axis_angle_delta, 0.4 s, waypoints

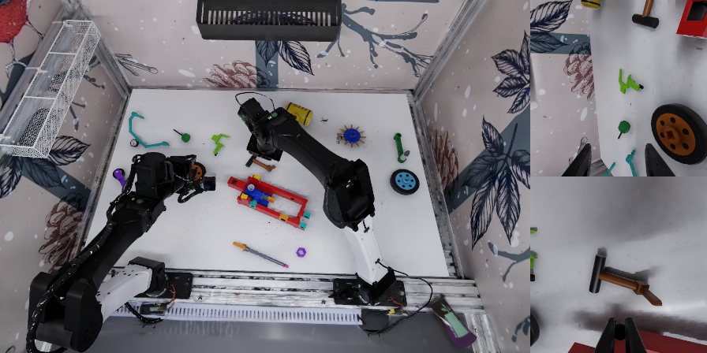R 390 6 108, 29 8 -95, -27 -95 -16, 10. L 322 214 146, 79 -30 -54, -55 6 -83, 44. Camera -100 -22 908, 45 3 -89, 4 -100 -1

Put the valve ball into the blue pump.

right position: -6.9 2.8 2.3; rotation: 0.44 0.50 -0.74 14.5; gripper: 0.0
left position: 0.0 0.2 -0.2; rotation: 0.07 0.61 0.79 0.4; gripper: 4.4
